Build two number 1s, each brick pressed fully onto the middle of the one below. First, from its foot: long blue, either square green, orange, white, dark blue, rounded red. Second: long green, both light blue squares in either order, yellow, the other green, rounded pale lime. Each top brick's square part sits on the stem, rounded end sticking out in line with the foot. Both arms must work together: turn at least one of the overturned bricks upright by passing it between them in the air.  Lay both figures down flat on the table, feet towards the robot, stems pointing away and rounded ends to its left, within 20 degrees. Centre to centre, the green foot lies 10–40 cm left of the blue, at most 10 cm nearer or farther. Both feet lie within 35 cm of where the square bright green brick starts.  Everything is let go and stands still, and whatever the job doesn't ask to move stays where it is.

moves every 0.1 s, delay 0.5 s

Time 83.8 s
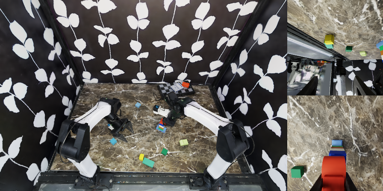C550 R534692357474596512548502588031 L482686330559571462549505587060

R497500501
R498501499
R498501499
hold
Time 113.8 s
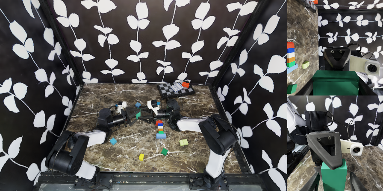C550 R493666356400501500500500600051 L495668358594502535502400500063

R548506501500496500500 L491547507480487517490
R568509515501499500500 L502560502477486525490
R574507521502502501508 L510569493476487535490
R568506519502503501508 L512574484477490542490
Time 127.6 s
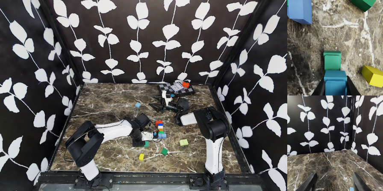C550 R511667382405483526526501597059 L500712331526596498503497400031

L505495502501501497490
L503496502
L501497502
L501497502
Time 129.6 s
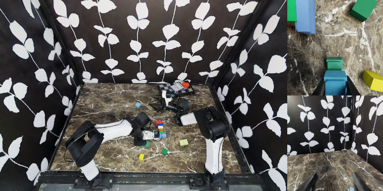C550 R511667382405483526526501597059 L503711333532595499500499400031

L496509495
L496510495
L496508496
L498506497
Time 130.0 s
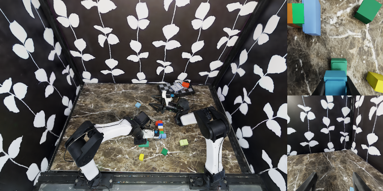C550 R511667382405483526526501597059 L504710335534594501501501400031

L499504498
L500504499
L500503499
L500502499
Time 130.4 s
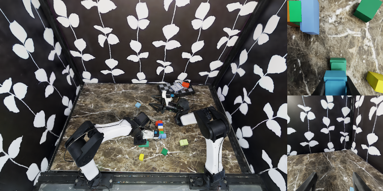C550 R511667382405483526526501597059 L503712334534594500500500400031

hold
hold
hold
L499503499
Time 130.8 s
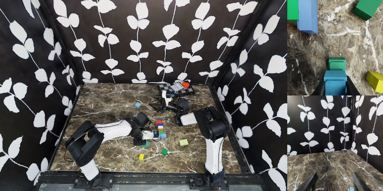C550 R511667382405483526526501597059 L503712334533594500500500400031

L499505499498500501490
L498508498498500502490
L498508498498500502490
L498507498
L498508498498500503490
L493511495497500505490
L490514493496500506490
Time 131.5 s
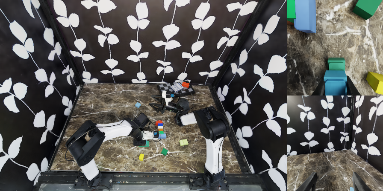C550 R511667382405483526526501597059 L503714333533594498500498400031

L487516491495500508490
L487516491495500508490
L485517490495500509490
L483519488494500510490
L481521487494500511490
L480522486494499512490
L478524485493499513490
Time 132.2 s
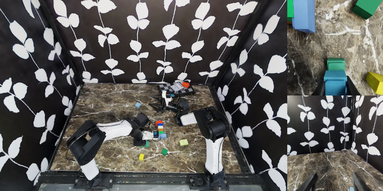C550 R511667382405483526526501597059 L503714333533594498500498400031

L478523485493500513490
L478523485493499513490
L478523485493499513490
L478523485493499513490
L478523485493500512490
L478523485493500512490
L478523485493500512490
L478523485494500513490
L474525478493507514490
L469526470492514516490
L466527466486499518490
L463528463480482521490
L465525466484494519490
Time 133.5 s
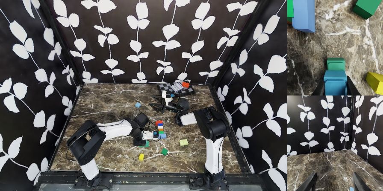C550 R511667382405483526526501597059 L503714333533594498500497400031

L465525467490512517490
L465525468487502518490
L465525468483486520490
L465525468484489519490
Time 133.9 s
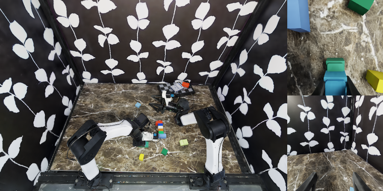C550 R511667382405483526526501597059 L502715332533594496498496400031

L465525468487499518490
L464525468488503518490
L464525468488503518490
L464525469488502518490
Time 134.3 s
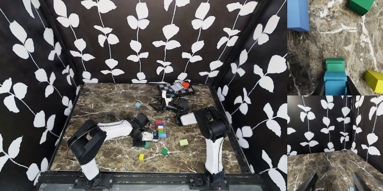C550 R511667382405483526526501597059 L502715332533594495500494400031

L464525468488502518490
L464525469488502518490
L464525469488501518490
L464525469488501518490
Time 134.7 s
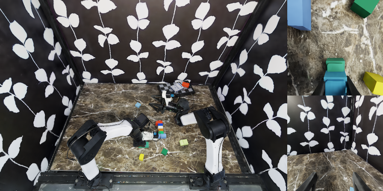C550 R511667382405483526526501597059 L502715332533594495502494400031

L464525468488501518490
L470521474490501515490
L476516479492501512490
L482512484494501509490
L488508489496500506490
L494504495498500503490
L500500499500500500490
L500500499500500500531
L499500497499500501531
L499500497499500501526
L499500497
L499500497
L499500497
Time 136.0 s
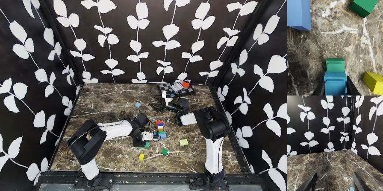C550 R511667382405483526526501597059 L502715332533594495501494400034

L499500497
L483495489496503503500
L468489482494505505500
L451471489497503503500
L441454501502499500500
L438458530505487499500
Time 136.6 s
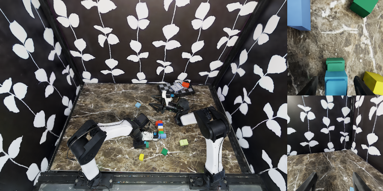C550 R511667382405483526526501597059 L502715331532594494501493400060

L439472550504477500500
L450489569501469502500
L464494582502465502500
L481496590503463502500
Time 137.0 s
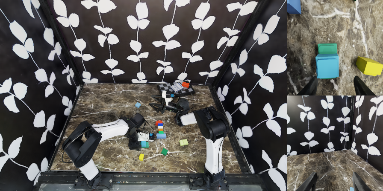C550 R511667382405483526526501597059 L488706331531595494504492400060

L490497593503461503500
L501498595504460503500
L508499595504459504500
L518500588504462503500
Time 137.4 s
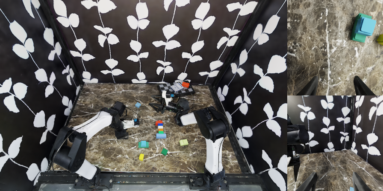C550 R511667382405483526526501597059 L473703349531595502532492406060

L525501582503465503500
L533499566504474502500
L537498555505481501500
L527503533504488502500
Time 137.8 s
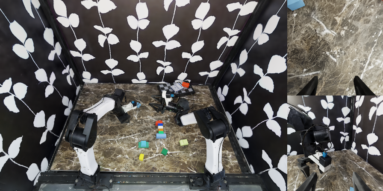C550 R511667382405483526526501597059 L473704378526596513563494423060

L519508520502492502500
L505509508501494503500
L499505507501495503500
L496499507502496502500
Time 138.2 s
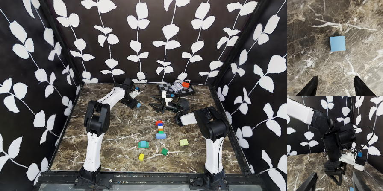C550 R511667382405483526526501597059 L485706402521595523580497440060

L496498508502496502500
L496498508503497502500
L496497508503497502500
L497498507503498502500
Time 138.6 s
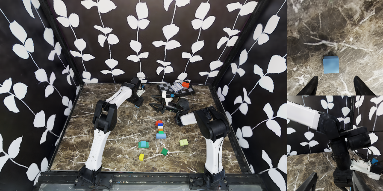C550 R511667382405483526526501597059 L491709405520595524582497443060

L498498506502498501500
L499498505
L500500503
hold
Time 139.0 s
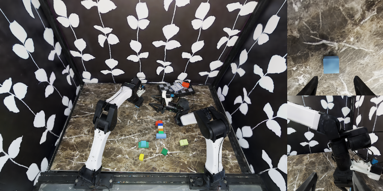C550 R511667382405483526526501597059 L491709405519595524583497444060

hold
hold
hold
hold
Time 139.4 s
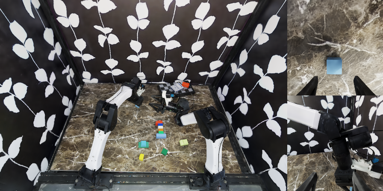C550 R511667382405483526526501597059 L490708406518595526584499445060

L502508506502500499500
L503516511503500499500
L503525510
L501531505500500500500
L500528500498500501500
L499522498
L498514497
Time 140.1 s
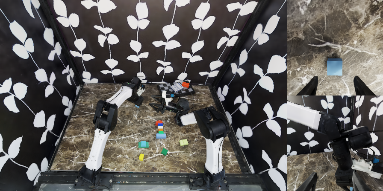C550 R511667382405483526526501597059 L491709408519594528584499446060

L499507497
L498505497
L498504497
L498504496
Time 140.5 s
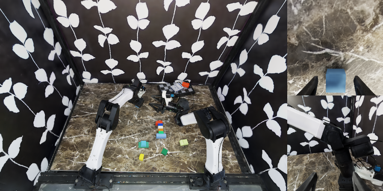C550 R511667382405483526526501597059 L492717409518595527584499446060

L498504496
L498503496498500500460
L499501498499500500460
L499500499500500500460
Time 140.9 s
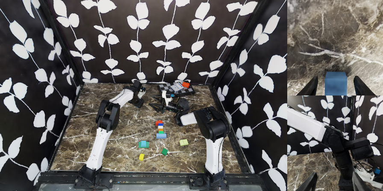C550 R511667382405483526526501597059 L492718410518594528584499446060

L499500499500500500471
L499500499500500500471
L499500499499500500471
hold
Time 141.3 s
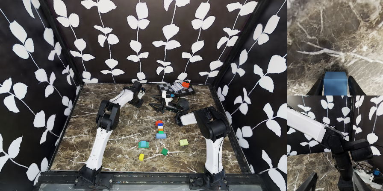C550 R511667382405483526526501597059 L491719409518595527584499446031

hold
hold
hold
hold
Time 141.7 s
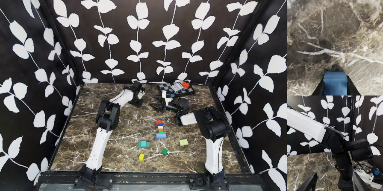C550 R511667382405483526526501597059 L491719409518595527584499446031

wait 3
L505486502501498496490
L510473506502495492490
L516456508505489478490
L523439510510484465490
L523430504510480454490
L524422502511479447490
L525419500509482442490
L525420496507485440490
L525420491503491439490
L524417486501497438490
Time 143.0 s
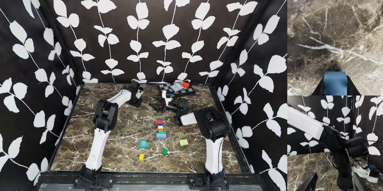C550 R511667382405483526526501597059 L491714406531591528590481460031

L523412481498505439490
L520409474495511440490
L517412468492519446490
L513416462490526452490
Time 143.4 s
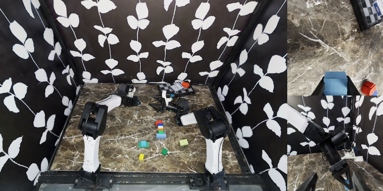C550 R511667382405483526526501597059 L492702401562568539577439483031

L510427468493526465490
L507441474496524475490
L512463479499519486490
L517476483502514492490
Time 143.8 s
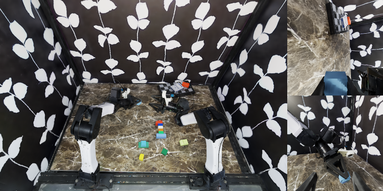C550 R511667382405483526526501597059 L495688395588531535534406499031

L516482487505510495490
L512482491508507497490
L510485493508506497490
L508486495508505498490
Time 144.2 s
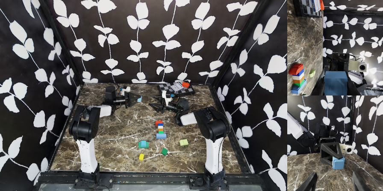C550 R511667382405483526526501597059 L496673389598505517504400508031

L507487496508504498490
L507487496509504498490
L506489496508504498490
L504492497506503499490
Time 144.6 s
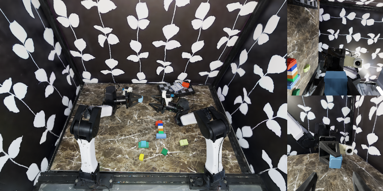C550 R511667382405483526526501597059 L498672387599503513502401510031

L502496499503501499490
hold
hold
hold
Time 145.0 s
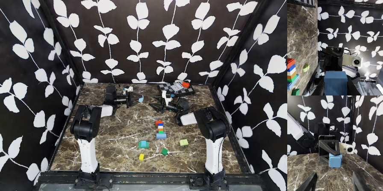C550 R511667382405483526526501597059 L499669387599501511501400506031

L500502500
L500502500
L500502500
L500502500
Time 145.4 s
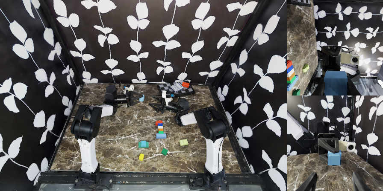C550 R511667382405483526526501597059 L500668386600500509500400502031

L500502500
L500502500
L499502500
L499502500
L500502500
L500502500
hold
L499502500
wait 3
R492500504499501500500
R484501508498503500500
R474500510498503500500
R467500510499502500500
R470502510
R474502510500502500500
R482502509
R486501508500502500500
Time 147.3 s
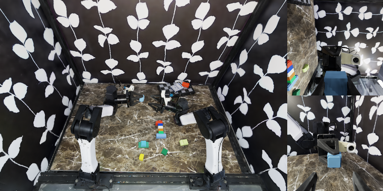C550 R507666382405483526526502597059 L500668386600500509500400503031

R492501506
R496501505
R498501504
R498501504
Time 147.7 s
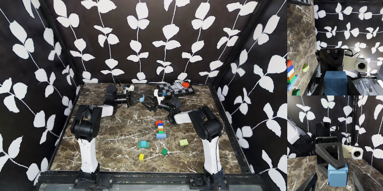C550 R498666384405483525525502597059 L500668386600500509500400503031

R498501504
R498501504
R498501503501501500460
R498501501501500500460
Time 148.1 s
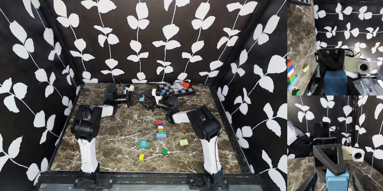C550 R497666384405483525525503597059 L500668386600500509500400503031

R499500500500500500460
R499500499501499500470
R499500499501499500470
R499500499501499500470
hold
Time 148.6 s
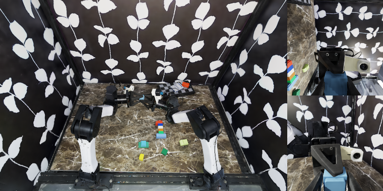C550 R496666385405483526526502596031 L500668386600500509500400503031

hold
hold
hold
L501500500500500500522
